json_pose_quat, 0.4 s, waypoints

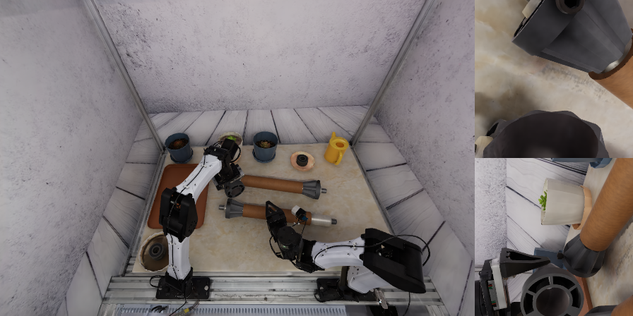R 256 -35 166, 95 29 -13, -8 -16 -98, 44. L 396 127 142, 17 -12 -98, 46 -87 19, 79. Camera -123 50 924, 65 5 -76, 1 -100 -5
{"right": {"position": [0.256, -0.035, 0.166], "rotation": [0.504, -0.631, 0.406, -0.427], "gripper": 0.044}, "left": {"position": [0.396, 0.127, 0.142], "rotation": [0.081, 0.964, 0.243, 0.070], "gripper": 0.079}}

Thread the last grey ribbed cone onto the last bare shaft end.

{"right": {"rotation": [0.504, -0.631, 0.406, -0.428]}, "left": {"position": [0.387, 0.070, 0.189], "rotation": [0.171, 0.902, 0.389, 0.076], "gripper": 0.063}}
